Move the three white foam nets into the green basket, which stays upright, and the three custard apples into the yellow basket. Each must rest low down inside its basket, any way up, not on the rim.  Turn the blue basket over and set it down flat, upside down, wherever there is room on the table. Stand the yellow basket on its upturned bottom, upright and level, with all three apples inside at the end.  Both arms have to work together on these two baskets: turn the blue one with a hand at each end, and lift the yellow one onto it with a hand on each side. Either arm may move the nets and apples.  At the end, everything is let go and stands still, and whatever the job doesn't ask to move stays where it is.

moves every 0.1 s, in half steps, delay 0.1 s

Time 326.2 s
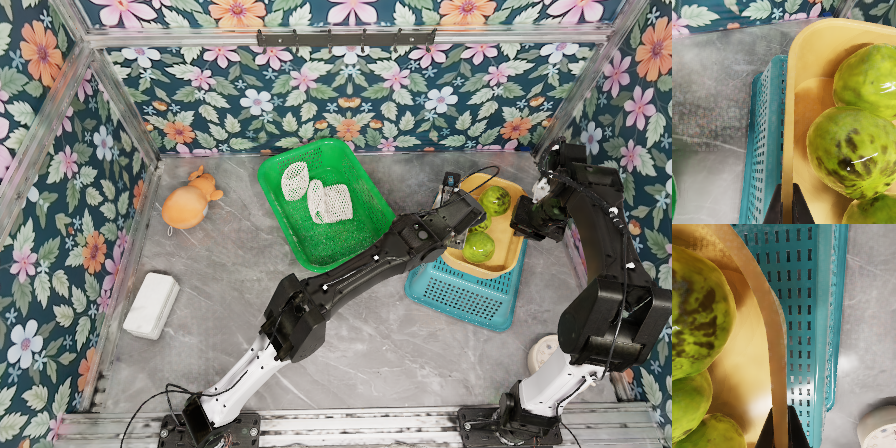C558 R599698371492598519591515461004 L561697380538566565592483464006

R489538501501494516496 L501538498
R487520500502496514496 L500522497
R487512497502496514496 L499514494
R486512495500496513496 L499514494
R485510493499498514532 L498512493497500500531
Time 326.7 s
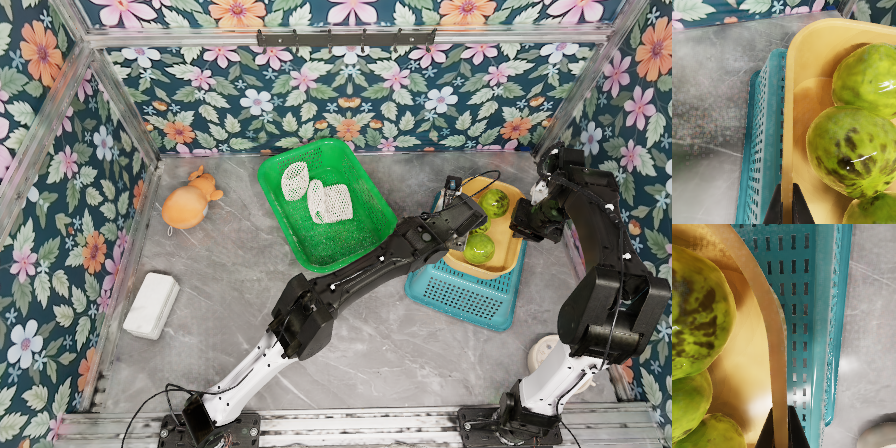C558 R600703373491598519591516462004 L562701381537566565592484464006

R485510493499498514532 L499512492496500502531
R484508491497498513523 L498510493496498502522
R483506487496498512500 L496500495
R485502486496498509500 L496500495
R489500489497498508500 L496500495
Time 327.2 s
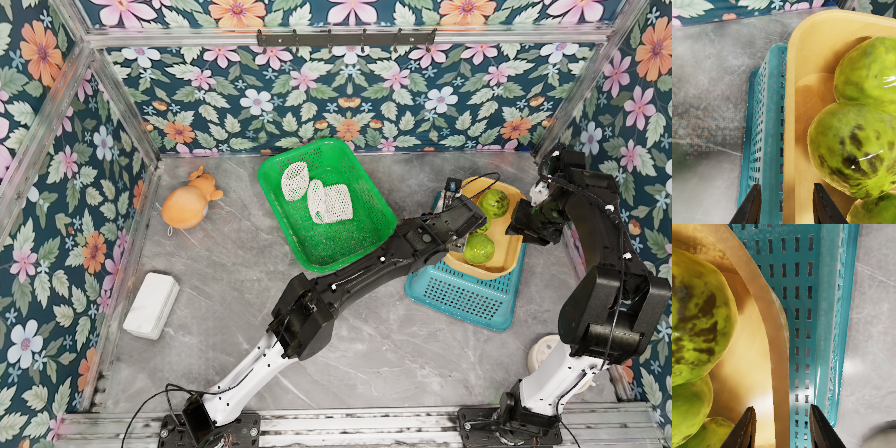C558 R600704374489597520591518463035 L562702381537567565592485463035

R493498490 L496500495
R496498492 L496498495
R498498493 L498498496
R501498496
hold
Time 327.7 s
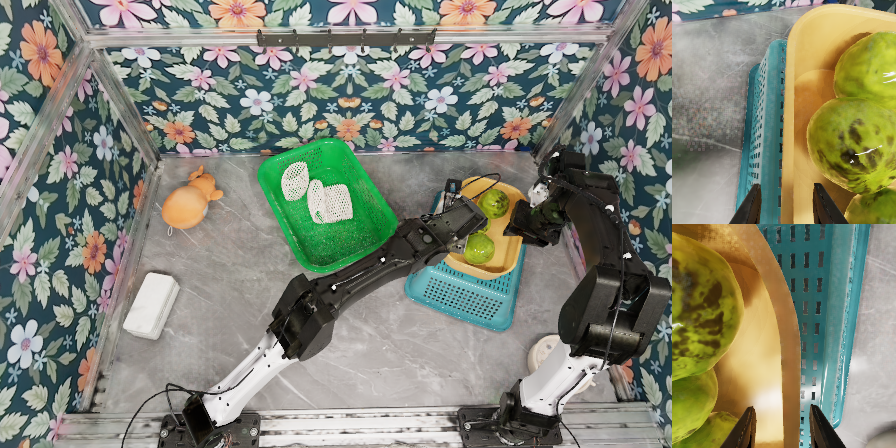C558 R599704373485597519591521464035 L562703380536568564592485464035

L499496504
L500496507
L501496506
L501496506
L501496506
L501496506
L501496506
L501496506
L501496506
L501496506
L502498504
L502496504
L502496504
hold
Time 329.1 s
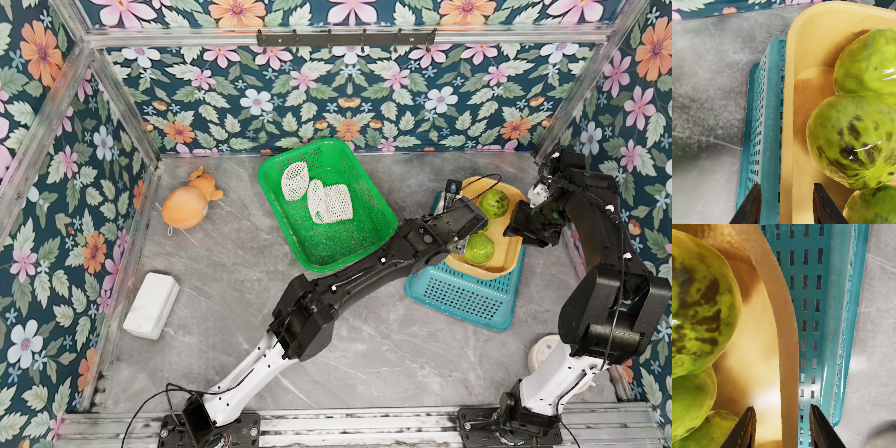C558 R599704373485597519591521464035 L562702379536568564592485464035

hold
R504476498 L495478494
R508454496 L487456485
R514426495 L477430475
R515412494 L466402469
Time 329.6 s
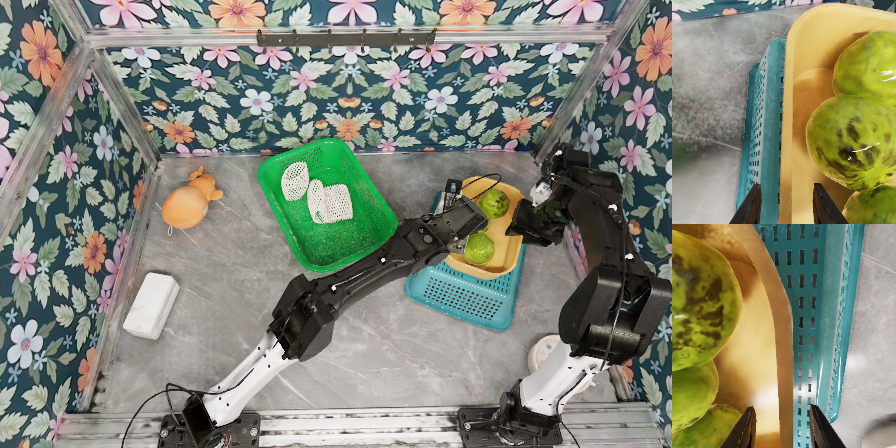C558 R600701373485597519591521463035 L562702379536568564592485464035

R518414473500500497500 L450378460502502494500
R518422453497500498500 L438368455502504491500
R524444425502500494500 L414394454500508487500
R531452410510500490500 L405424463498512483500
R532464409514500488500 L406460468495514484500
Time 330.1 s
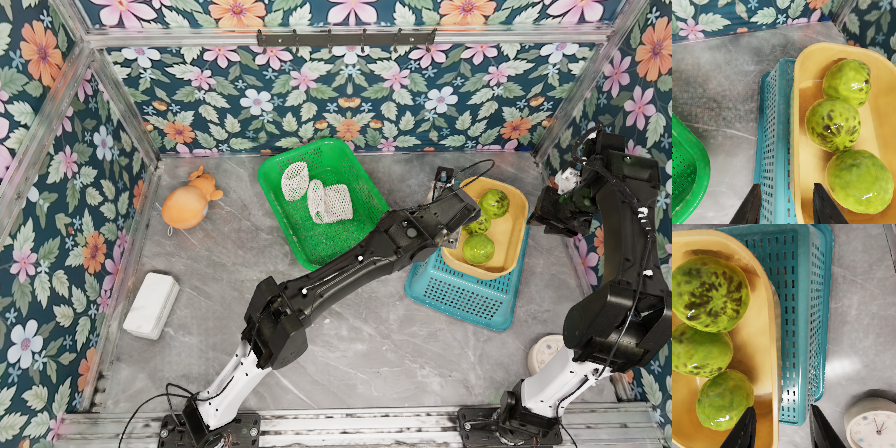C558 R604686369488597523591520463035 L553685373538566565592483464035

R530474422514498488500 L418466482497516480500
R519492459509496492500 L456472489501514483500
R510506490504494495500 L488476486501514488500
R503512510 L509480489502512491500
R503512512 L508492486501510496500
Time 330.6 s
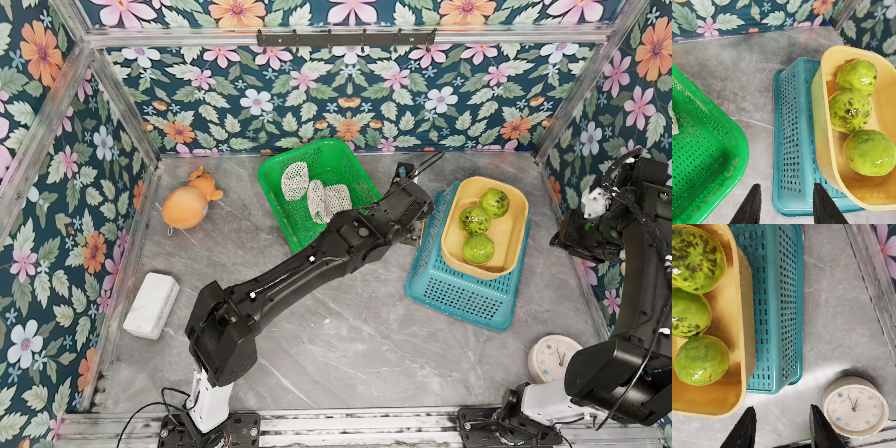C558 R609679353494595531592517464035 L537680371544565562589475462035

R501512511 L505494486500510497500
R501512511 L503496487498508499500
R503512510 L500496487498506499500
R501510508 L497492490
R501508506 L496492495
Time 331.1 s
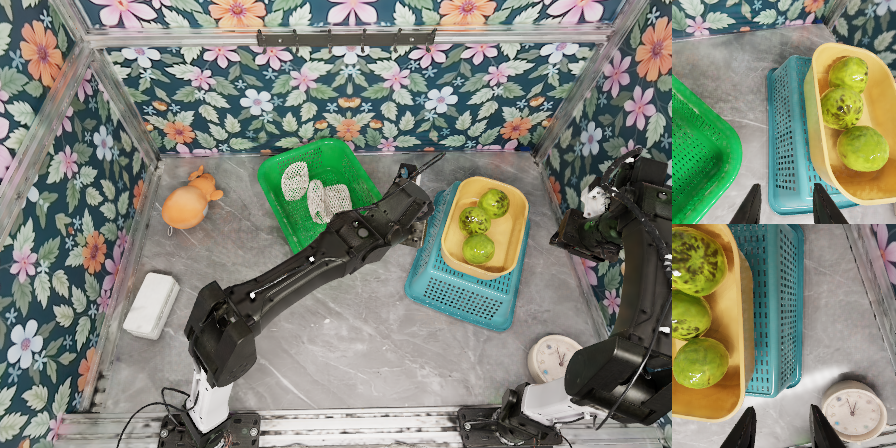C558 R609680354495595531592517465035 L538680370547564560587474459035

R499504502 L500494497
hold
hold
hold
hold
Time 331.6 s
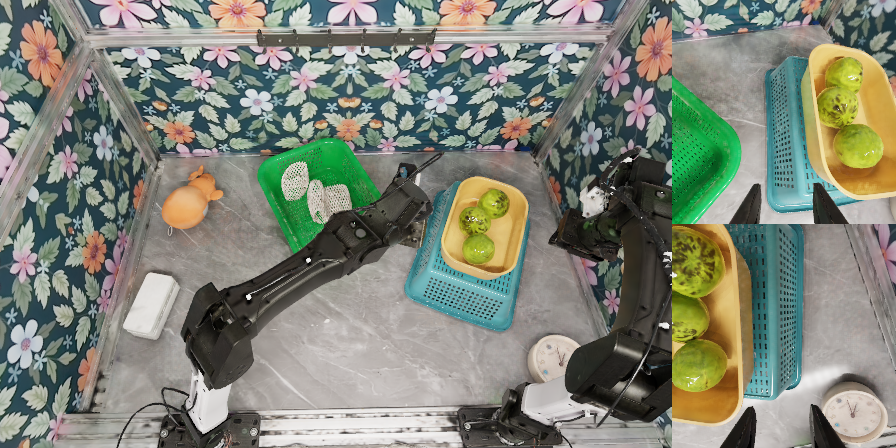C558 R610681355494595531592517465035 L538678369548564560587473458035

hold
hold
hold
hold
hold
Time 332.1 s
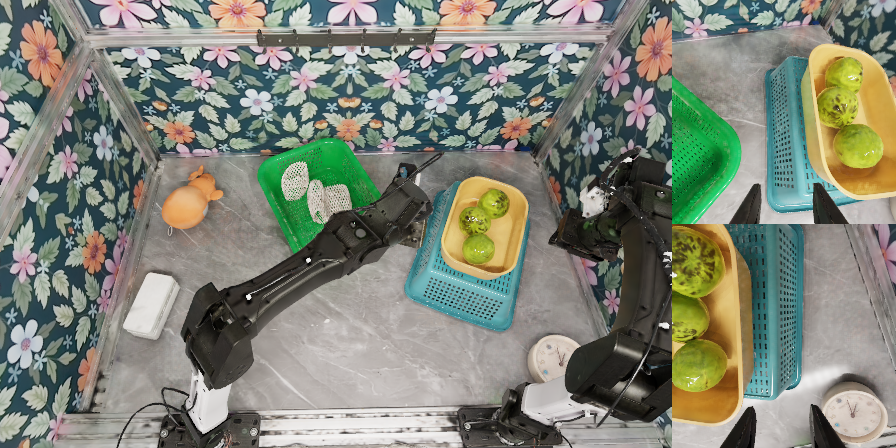C558 R610681355494595531592517465035 L538678369548564560587473458035

hold
hold
hold
hold
hold
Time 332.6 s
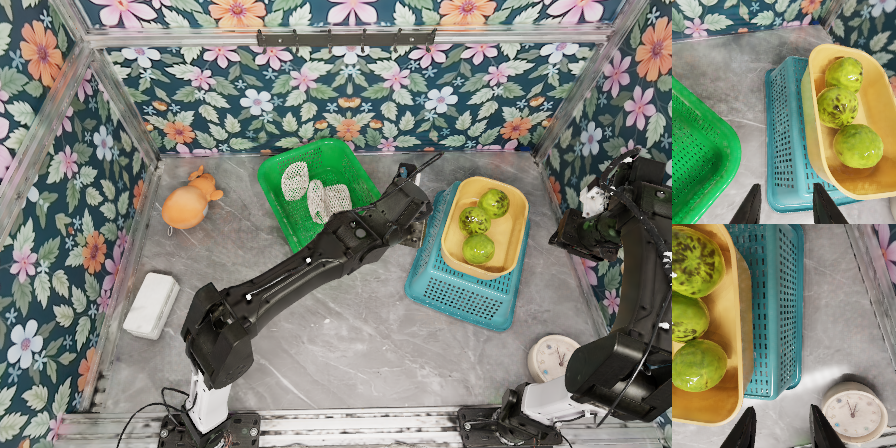C558 R610681355494595531592517465035 L538678369548564560587473458035

done
